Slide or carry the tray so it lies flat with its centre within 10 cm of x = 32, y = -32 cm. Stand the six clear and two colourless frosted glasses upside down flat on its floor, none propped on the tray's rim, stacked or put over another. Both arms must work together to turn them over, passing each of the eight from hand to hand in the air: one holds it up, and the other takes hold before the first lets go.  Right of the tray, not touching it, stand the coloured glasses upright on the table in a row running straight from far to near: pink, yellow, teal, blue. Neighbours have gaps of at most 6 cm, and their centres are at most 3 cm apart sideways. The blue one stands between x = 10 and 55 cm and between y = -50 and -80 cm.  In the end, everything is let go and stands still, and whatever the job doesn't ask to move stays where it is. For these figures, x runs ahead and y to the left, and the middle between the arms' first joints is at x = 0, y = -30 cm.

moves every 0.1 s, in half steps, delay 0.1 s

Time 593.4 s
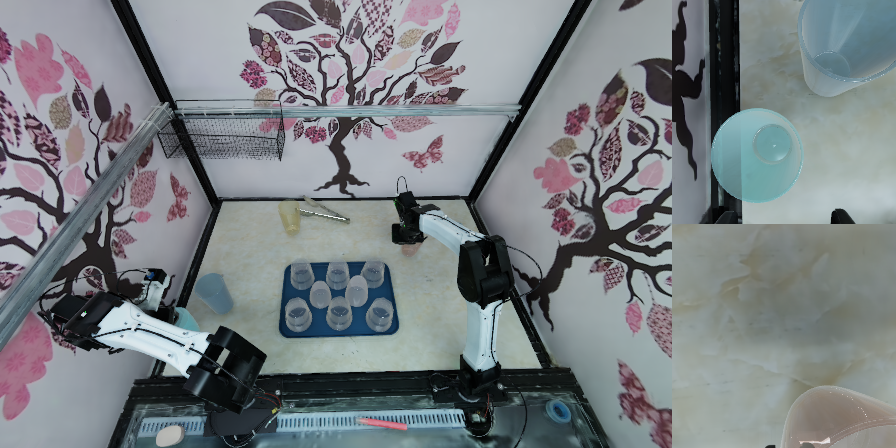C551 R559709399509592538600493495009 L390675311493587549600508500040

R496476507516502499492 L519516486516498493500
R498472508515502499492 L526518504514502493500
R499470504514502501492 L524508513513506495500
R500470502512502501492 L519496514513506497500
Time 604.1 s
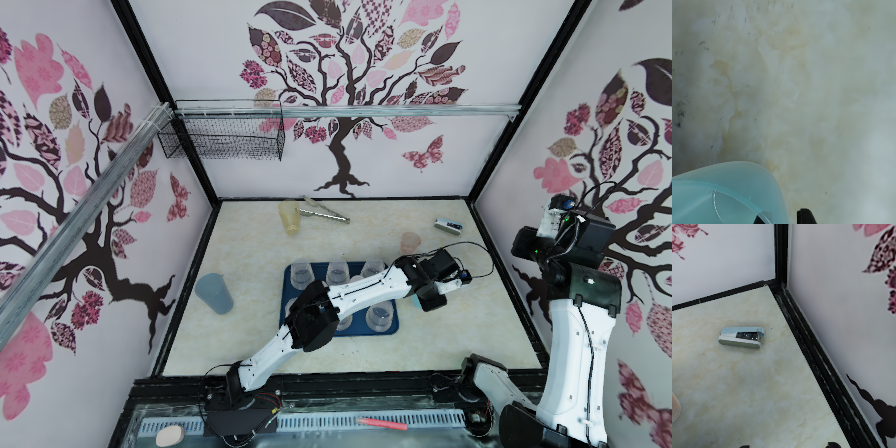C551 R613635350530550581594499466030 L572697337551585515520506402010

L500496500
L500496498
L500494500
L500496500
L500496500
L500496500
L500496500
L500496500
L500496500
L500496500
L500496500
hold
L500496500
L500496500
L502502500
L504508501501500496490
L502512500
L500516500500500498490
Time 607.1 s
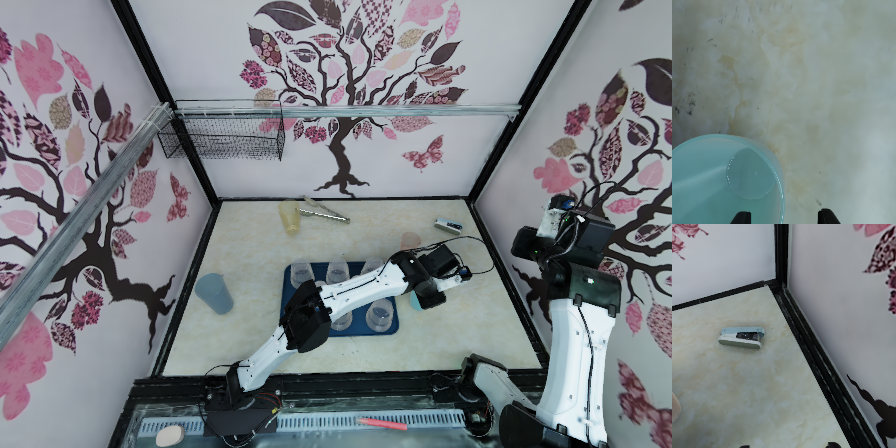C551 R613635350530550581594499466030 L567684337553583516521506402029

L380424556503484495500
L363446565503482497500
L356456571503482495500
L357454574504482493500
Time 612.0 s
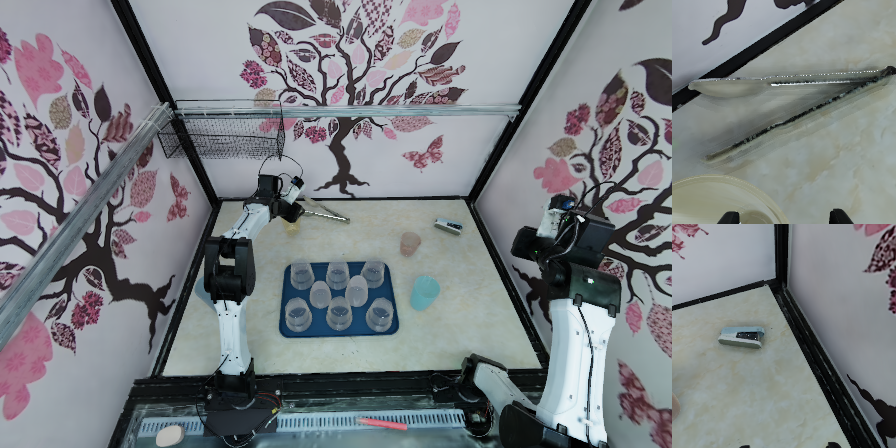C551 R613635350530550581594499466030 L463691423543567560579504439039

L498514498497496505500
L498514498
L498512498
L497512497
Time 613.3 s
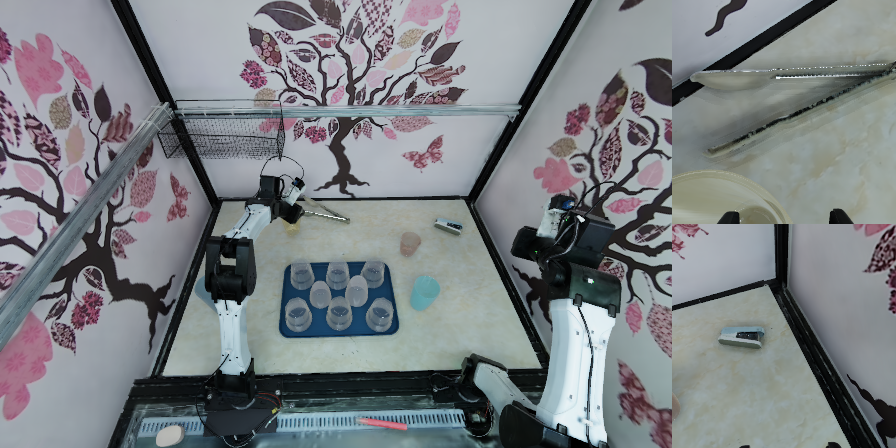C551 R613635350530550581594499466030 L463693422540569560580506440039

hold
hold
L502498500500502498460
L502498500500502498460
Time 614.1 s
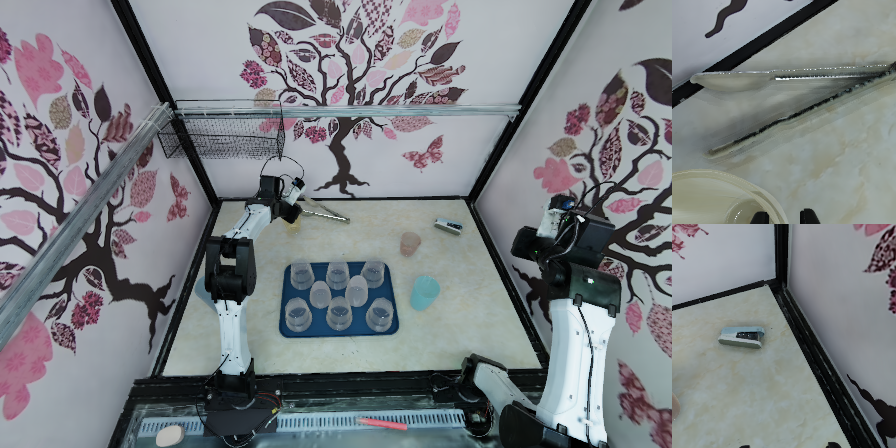C551 R613635350530550581594499466030 L463692423540569560580506440013

L502494492496500499490
L501484486492500500490
L506454489494500499490
L510424494498498498490
L526398493510498494490
L542376493520496492490
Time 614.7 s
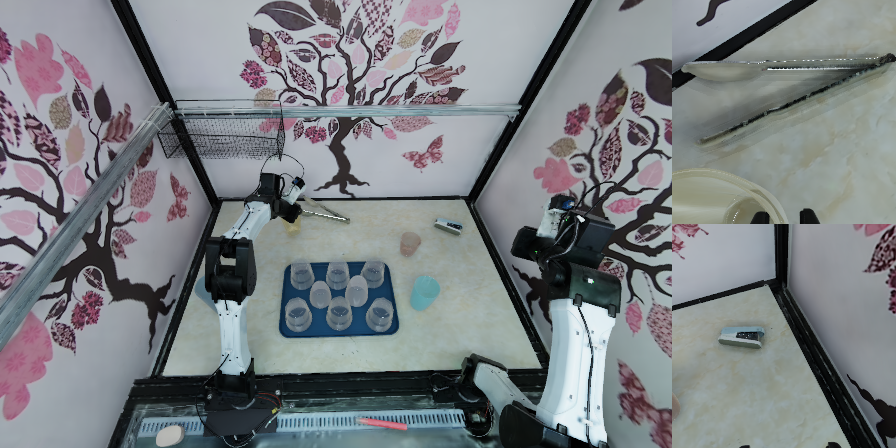C551 R613635350530550581594499466030 L464689421541572557580502440013

L564370469525496489490
L580356450529496488490
L594348432534494487490
L605344431536494483490
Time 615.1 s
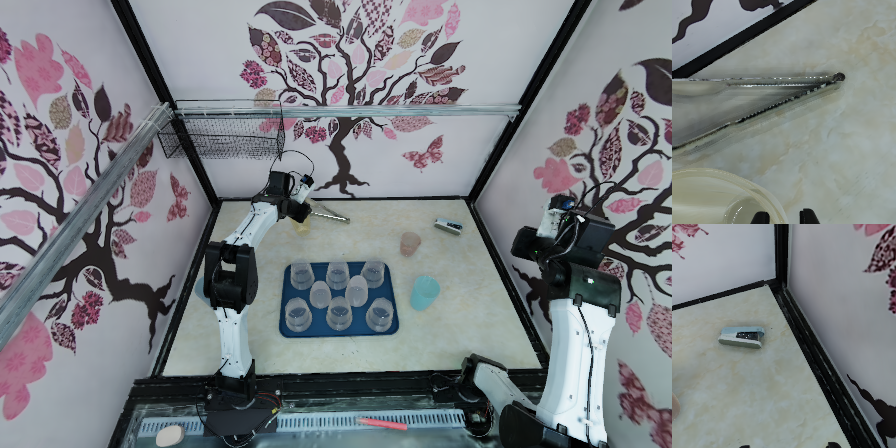C551 R613635350530550581594499466030 L477680411544569557580499439013

L609348429538492484490
L609352429537492481490
L609356429537492481490
L609360429537494481490
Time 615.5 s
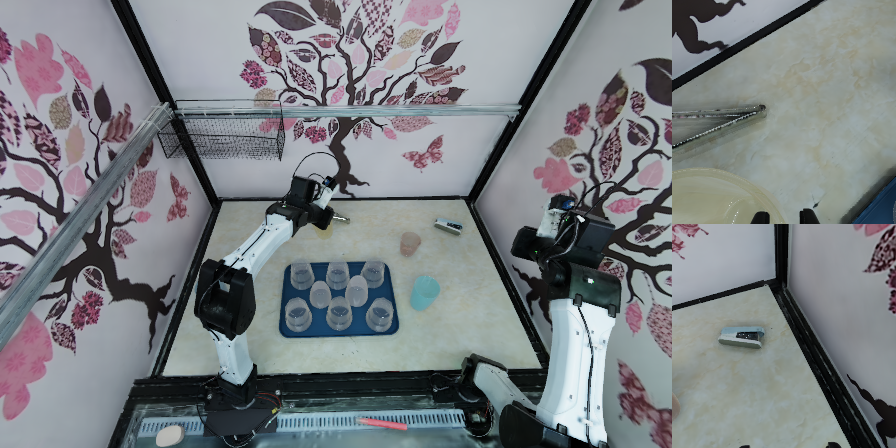C551 R613635350530550581594499466030 L498667395550562561578500437013

L614368426534498483490
L618378425532500484490
L627398425525506487490
L634408429523512489490
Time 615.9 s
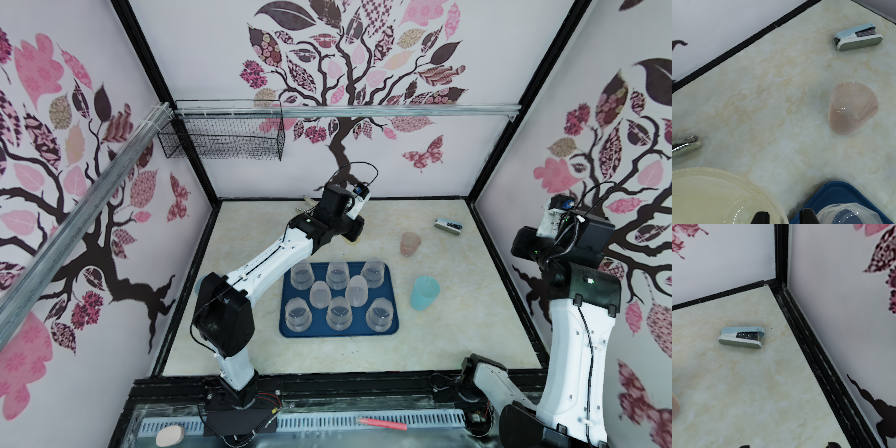C551 R613635350530550581594499466030 L521660378556557560572502431013

L638430438518520494490
L641470444510528502490
L632524459499532514490
L623556469495536522490
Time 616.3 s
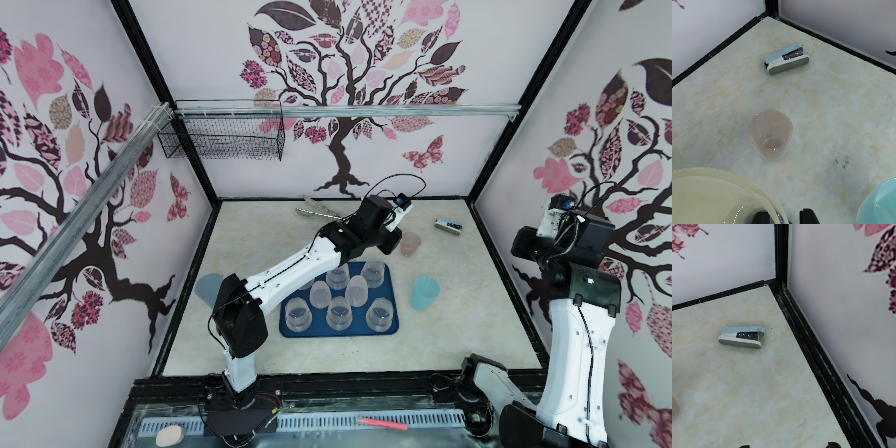C551 R613635350530550581594499466030 L546658366565557551560504420013

L616562484496536520490
L615558490499538514490
L600550499505532507490
L592546499508528500490
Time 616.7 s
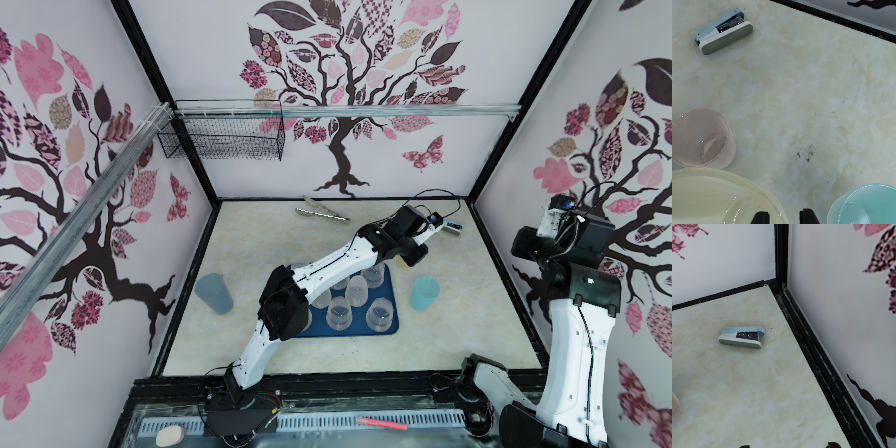C551 R613635350530550581594499466030 L562673364565567537546504411013

L562544499507520497490
L543540501507514495490
L526526504507510495490
L517518506509506496490
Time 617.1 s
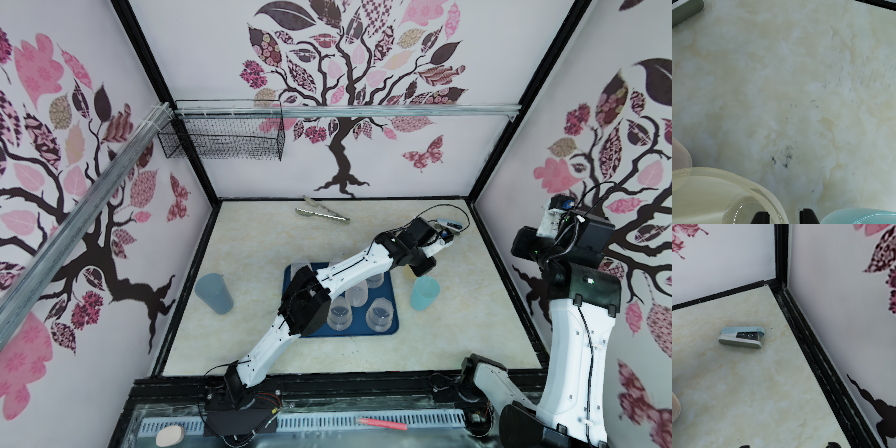C551 R613635350530550581594499466030 L570688362564572528537503407013

L517502508510504494490
L517490508510504492490
L518476510513504488490
L520472512513504488490
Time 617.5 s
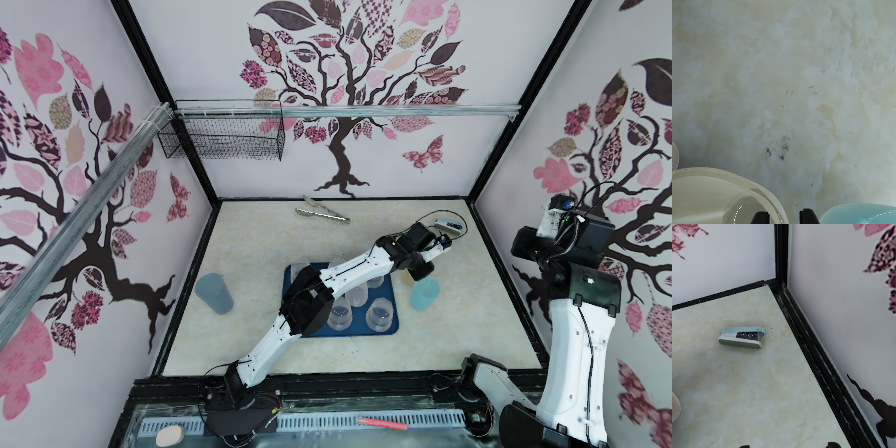C551 R613635350530550581594499466030 L570693362563573526536503407013

L518470512510502490490
L514470509510502492490
L514472509510502492490
L512472509508502491490
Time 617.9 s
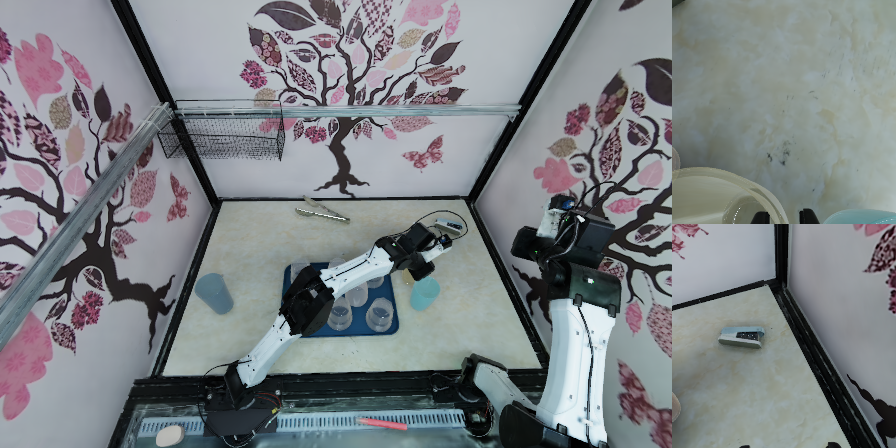C551 R613635350530550581594499466030 L571692362564572527535504406013

L510476508508500493490
L507480506505500495490
L503486503
L500494502
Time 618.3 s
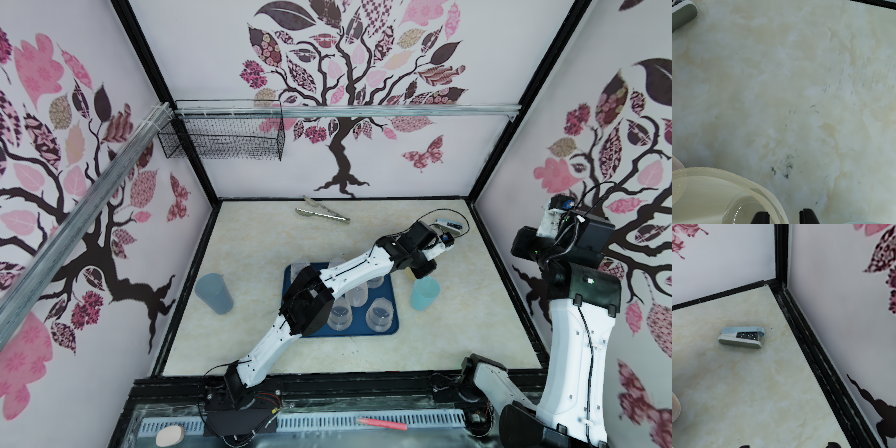C551 R613635350530550581594499466030 L572690363566569528534505406013

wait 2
L500504502
L500508502500498498490
L500512500
L498520500
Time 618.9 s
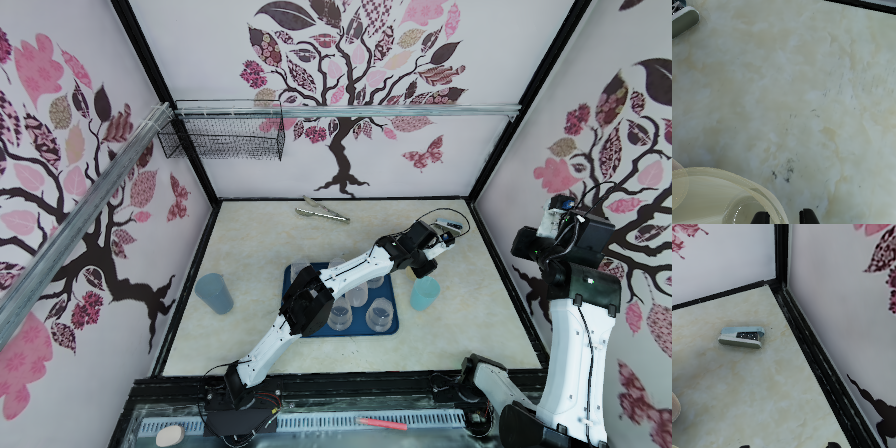C551 R613635350530550581594499466030 L573689364567568529534506406013

L495522497498500502518
L495514497497500503518
L495508497498500502515
L493512496
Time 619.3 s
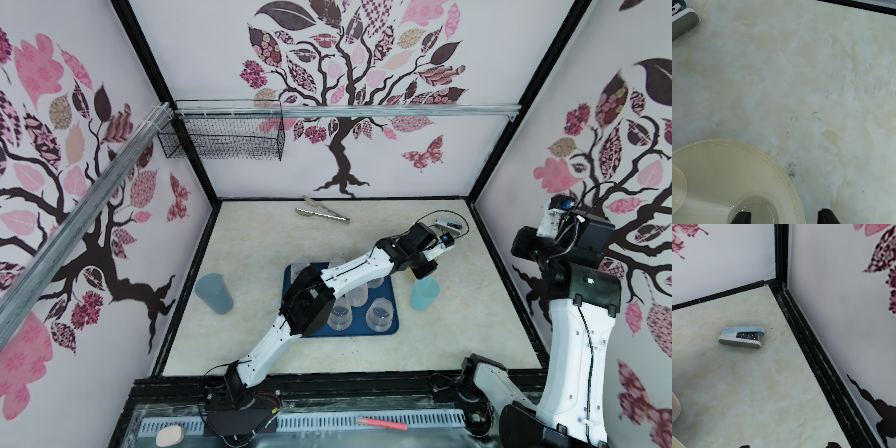C551 R613635350530550581594499466030 L573691364568568529534506406029

L484500490495500505500
L472490486494500509500
L459466481494498511500
L447442478494498511500
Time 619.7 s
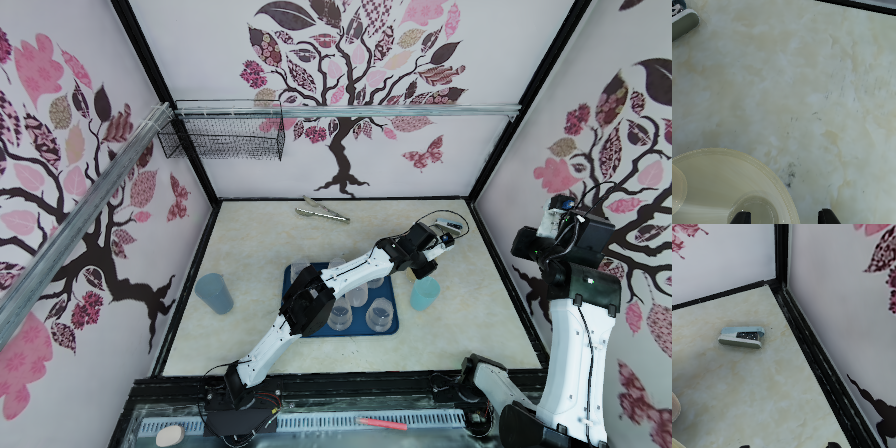C551 R613635350530550581594499466030 L572691363567569529534506406029

L428408481496498507500
L416388484
L381396491497494505500
L351422497494490511500
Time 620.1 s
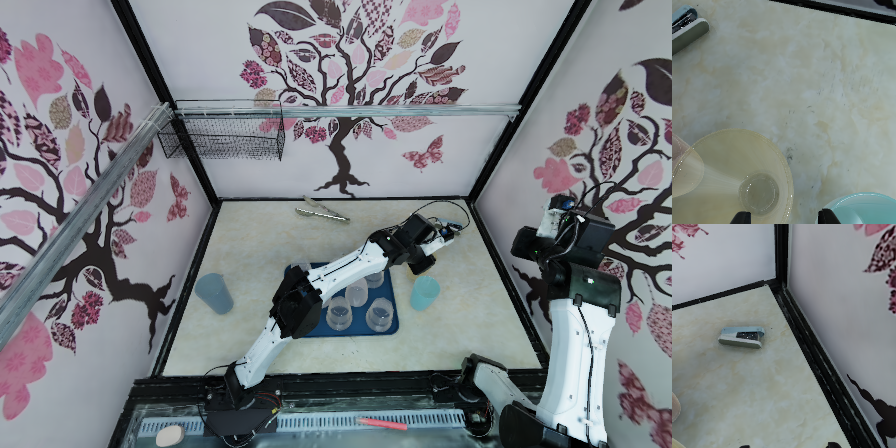C551 R613635350530550581594499466030 L566676361567568530534507406029

L322456499488488516500
L314470497486488519500
L309474494486488519500
L310472490486488517500
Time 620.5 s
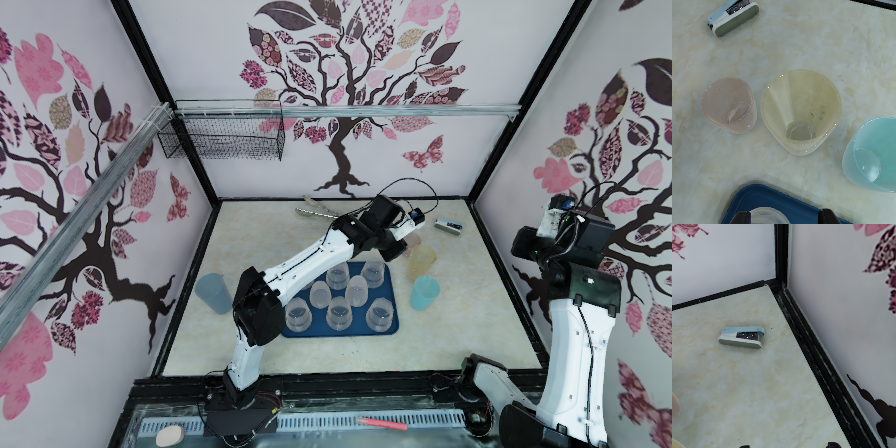C551 R613635350530550581594499466030 L541664364562570535542509409029

L309472484484488517500
L310474478482486517500
L314480472483486515510
L315488464481484514510
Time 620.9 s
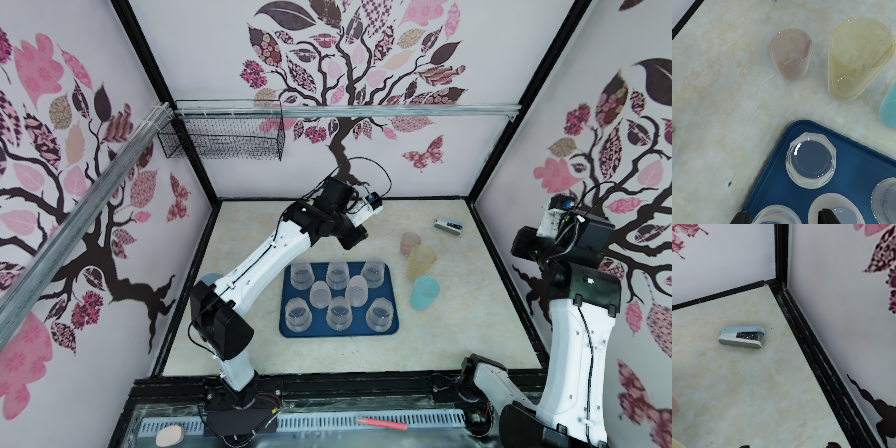C551 R613635350530550581594499466030 L512653367555572542551511415031

L315500456479482514506
L318506451477482511500
L320516443474480509500
L325522438474478507500
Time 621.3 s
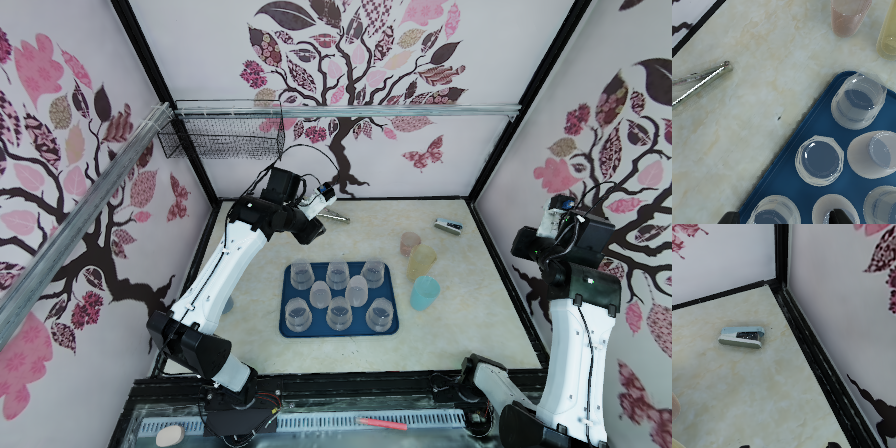C551 R613635350530550581594499466030 L477647366544575549564512424039

L332528433472476504500
L337532432473474502500
L345536430476474499500
L354540426477472495500
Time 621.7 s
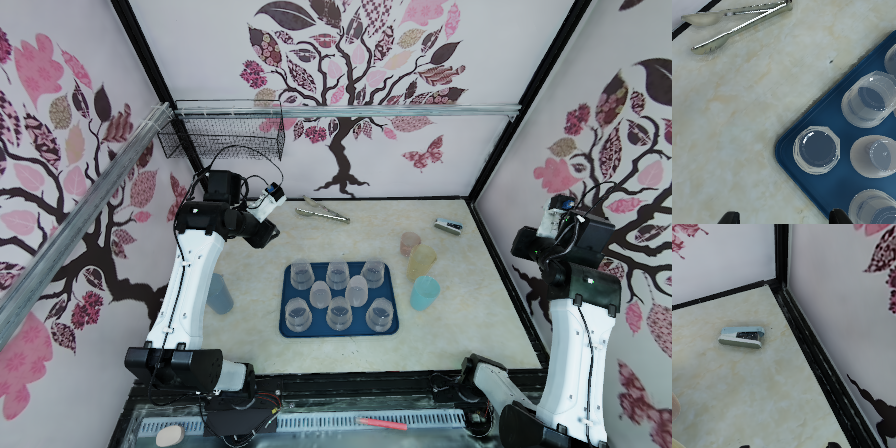C551 R613635350530550581594499466030 L446647361531579553578511439039

L368546418479472491500
L379544417482472490500
L390550413485472486500
L400552411485470484500
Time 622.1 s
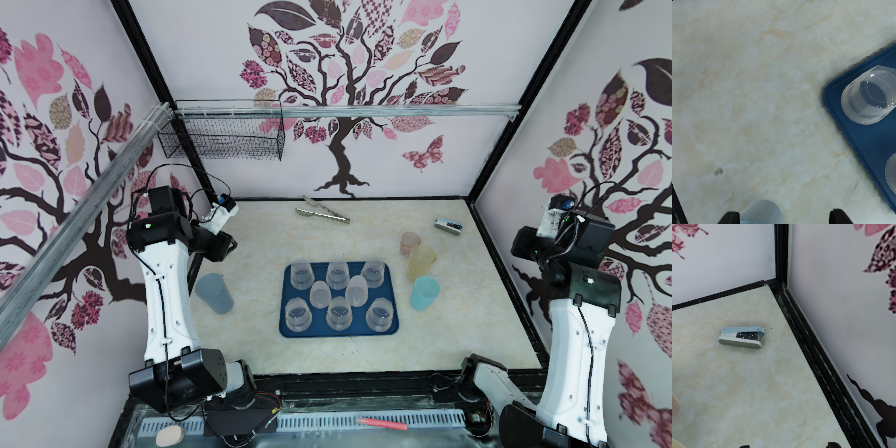C551 R613635350530550581594499466030 L420652352518581555590509458039

L409558409488468481500
L415558410490468481500
L421556420494468480500
L428554433497468483500
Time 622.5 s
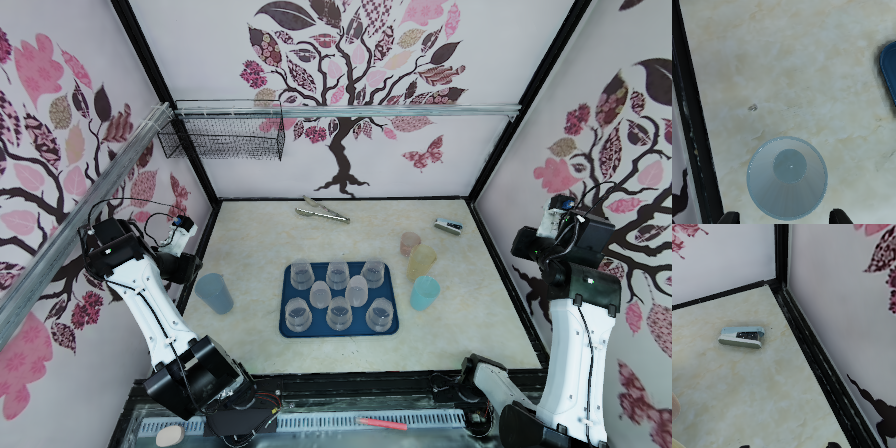C551 R613635350530550581594499466030 L399659338507583555598505480039

L454560455498474481500
L472566476500482482500
L501562494498492481500
L514554501498496481500
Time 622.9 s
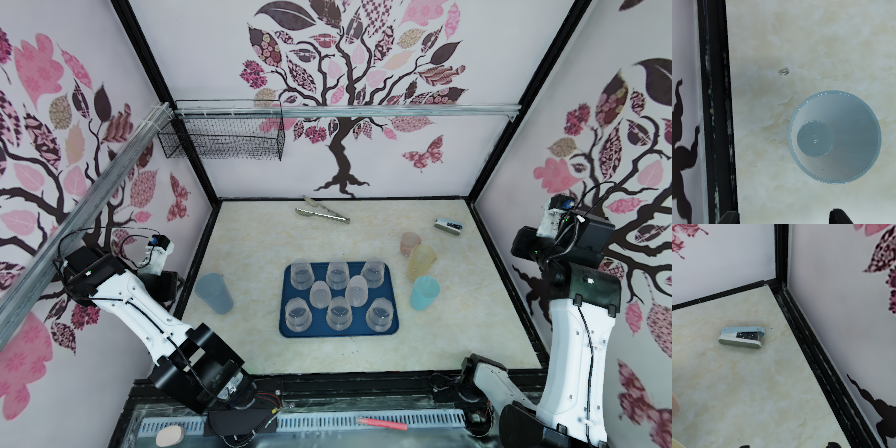C551 R613635350530550581594499466030 L391668333503584554600502492039

L520536502499498484500
L520524500499498484500
L523516499499498484500
L525514497497500483500
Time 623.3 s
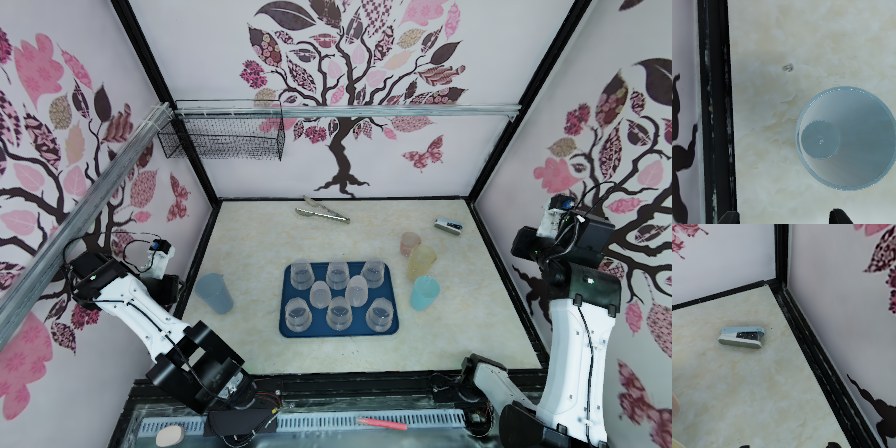C551 R613635350530550581594499466030 L390671334502584555600502493039

L526516495497500483500
L526516495497498483500
L524516495497498483500
L520510494497500487500
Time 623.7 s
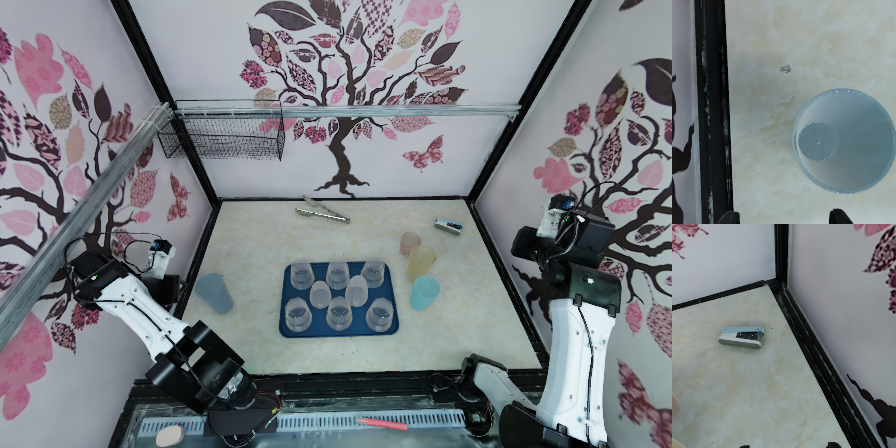C551 R613635350530550581594499466030 L392672334505584555600499493039

L513504495498500491500
L509504498
L504502499
hold
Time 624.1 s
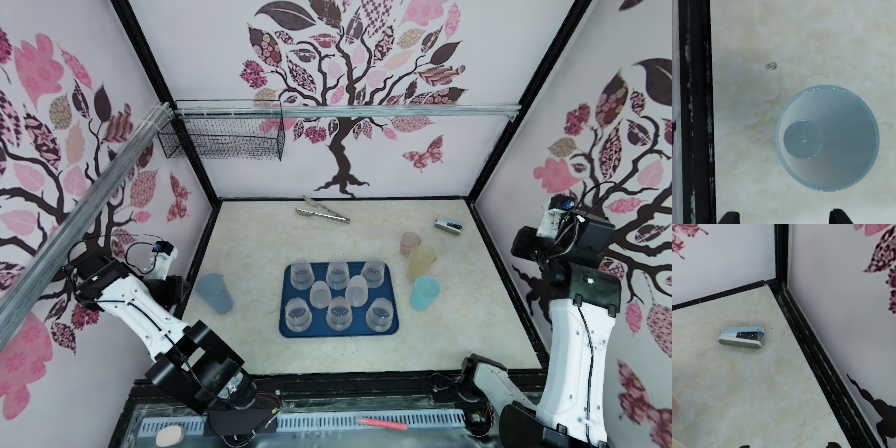C551 R613635350530550581594499466030 L393672333508584554600495493039

hold
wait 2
L489508514503496505500
L480512528505494507500
L477528548506494510500
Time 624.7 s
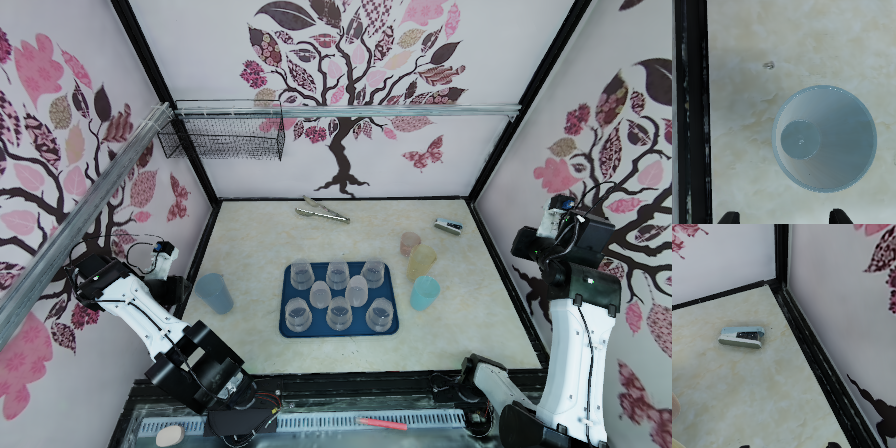C551 R613635350530550581594499466030 L394674334509584554600494494039

L476536562508494512500
L482558564506496511500
L485570560504496511500
L484568548502496509500
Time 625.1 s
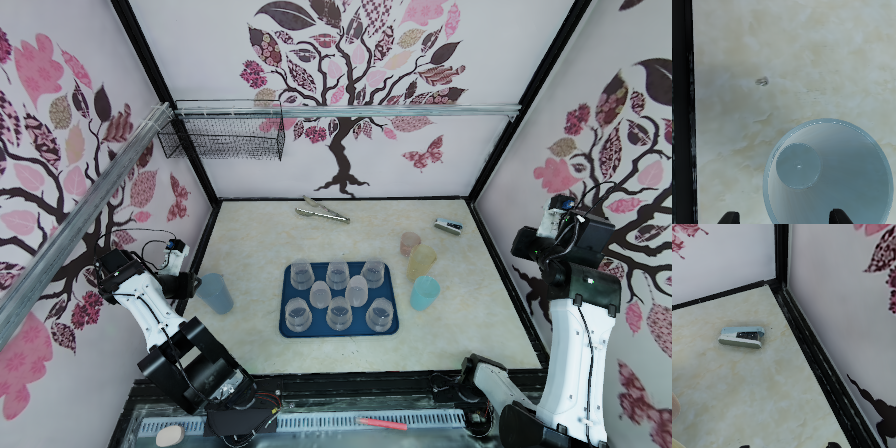C551 R613635350530550581594499466030 L396684342511583554599492492039

L484562537502496509500
L480544526502496511500
L482534517502496511500
L481516512502496511500
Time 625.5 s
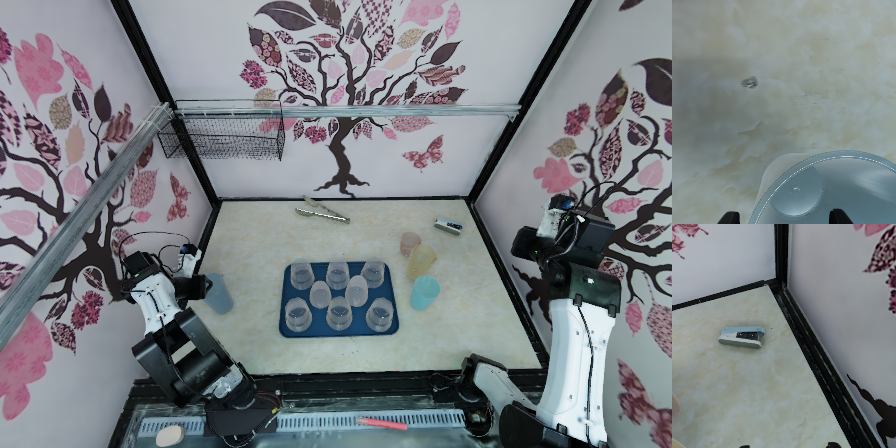C551 R613635350530550581594499466030 L398693346513584553599490492039

L479506510502496511500
L480498508502496511500
L480498506502496511500
L483498504500498508500
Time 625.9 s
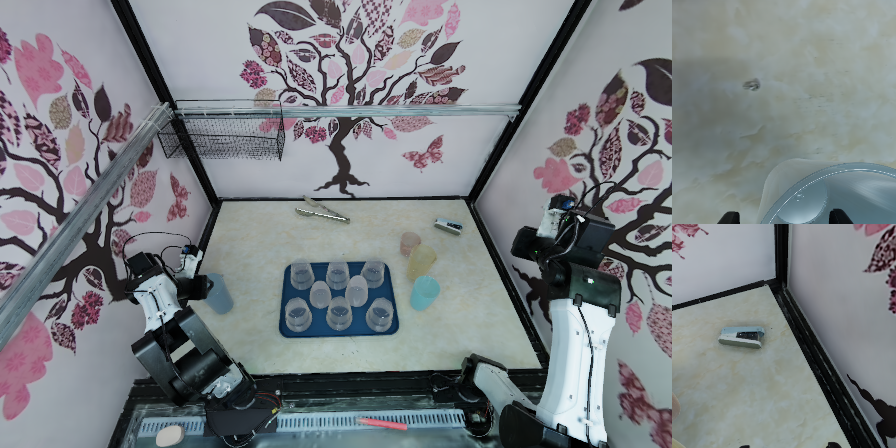C551 R613635350530550581594499466030 L397695346512584553599491492039

L483498503500498508500
L485498503500498508500
L489498504501498506500
L491498502
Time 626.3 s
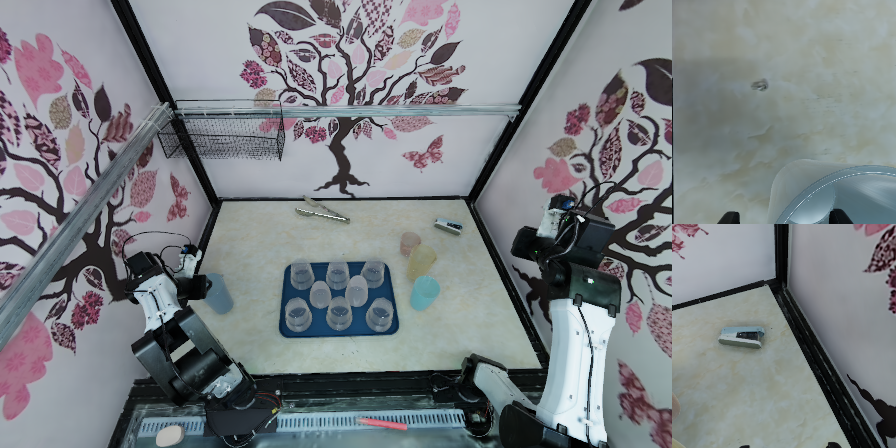C551 R613635350530550581594499466030 L396695347509584553600494493039

L496498501
hold
hold
hold
L500498500500500500461
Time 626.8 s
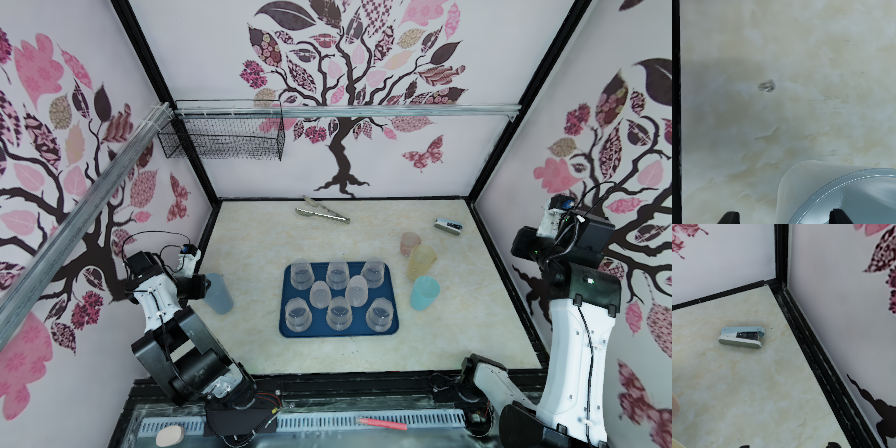C551 R613635350530550581594499466030 L395695347508584554600495493039

L502500502500500500461
L502500500500500500483
L502502500500500498489
L502500500500500498489
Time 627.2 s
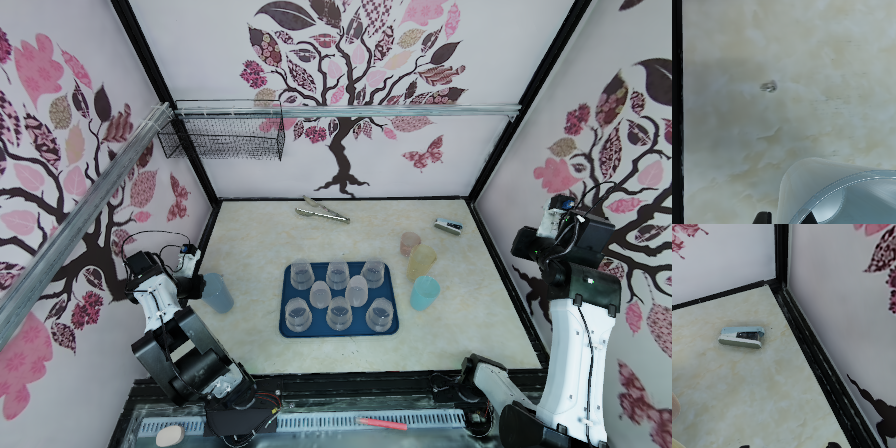C551 R613635350530550581594499466030 L395695347507584554600495494011

L504500501500502498489
L510492494497500495490
L517482485493500492490
L519456486491500492490
L518432492493498494490
L531416500494500499490
L547418502
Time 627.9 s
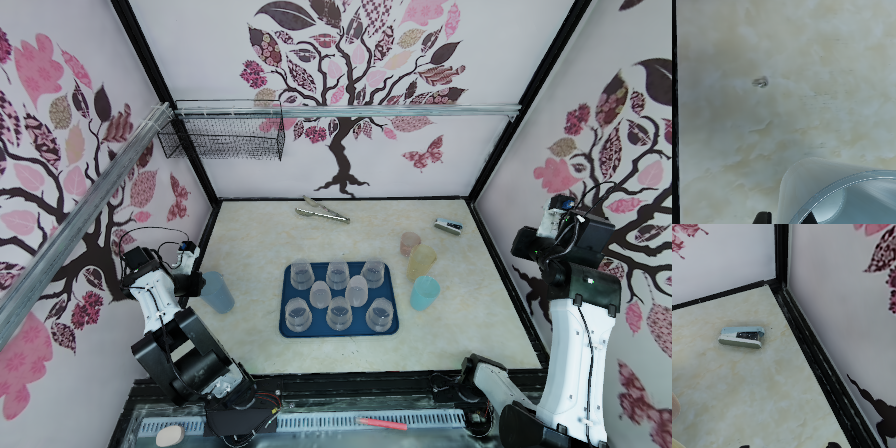C551 R613635350530550581594499466030 L397688347509586551600493494011

L582428499490504500490
L603432498488506499490
L620432501487510501490
L625432500487510503490
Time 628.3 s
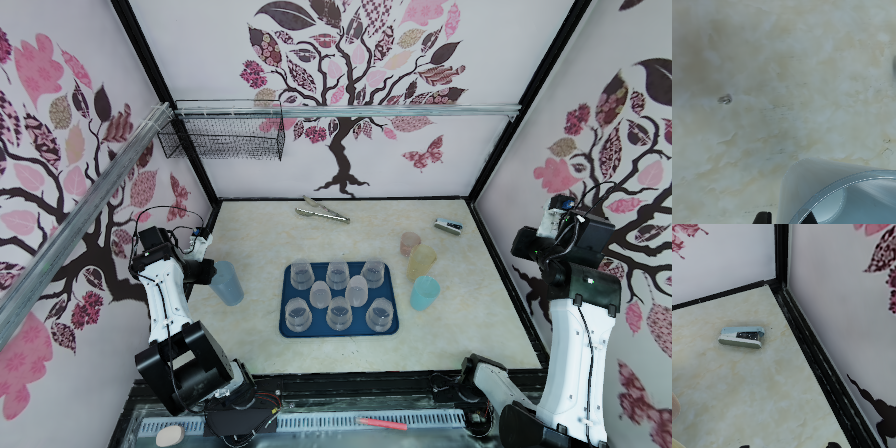C551 R613635350530550581594499466030 L410679350512587547599494487011

L627432501489510504490
L623432500491510504490
L620434495491508504490
L620436493493508505490
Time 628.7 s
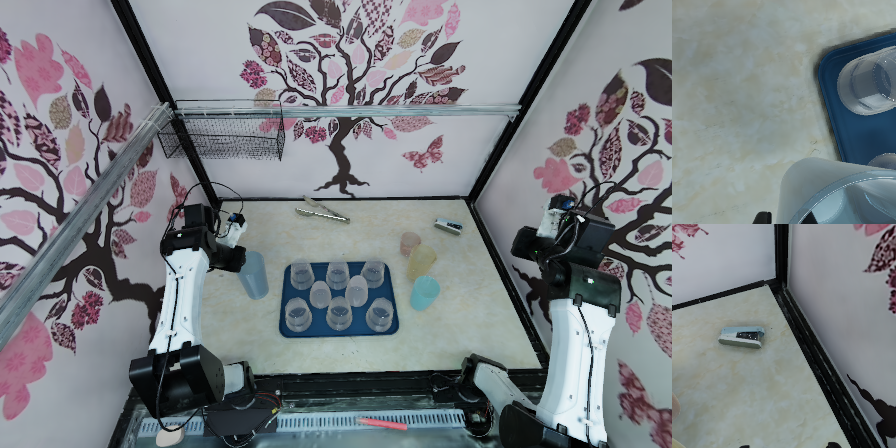C551 R613635350530550581594499466030 L433669352516589542596495473011

L621446487493506505490
L620454483493506505490
L618460474495504505490
L619460470499504504490
